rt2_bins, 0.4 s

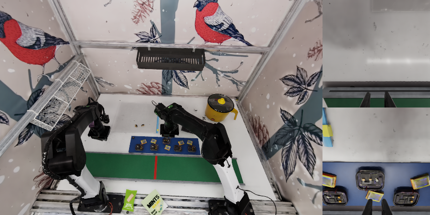R 335 -8 64, 0 0 -100, 1 -100 0, 10. L 297 364 78, -1 0 -100, 0 -100 0, 19. Camera -82 29 809, 66 2 -75, 4 -100 1

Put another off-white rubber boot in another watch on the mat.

0 151 93 130 128 128 128 226 128 128 128 128 128 128 200
